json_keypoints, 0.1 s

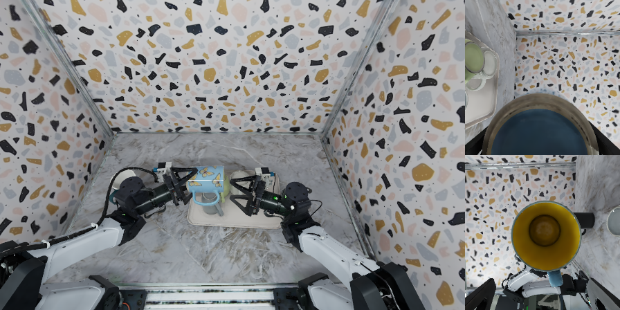R 263 -74 235, 34 94 -1, -2 0 -100, 94. L 309 52 228, 52 -85 -2, 4 -1 100, 84. Camera -59 -55 792, 64 -2 -77, -1 -100 2
{"right": {"points": [222.2, -186.8, 236.0, 263.8, -73.9, 292.3, 262.0, -73.9, 178.4]}, "left": {"points": [246.2, 154.0, 231.1, 310.8, 51.5, 280.2, 307.0, 52.1, 176.2]}}

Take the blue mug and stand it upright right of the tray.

{"right": {"points": [222.2, -186.8, 235.9, 263.7, -73.9, 292.5, 261.9, -74.0, 177.9]}, "left": {"points": [248.4, 154.5, 233.1, 313.1, 52.8, 262.3, 311.2, 52.9, 199.2]}}
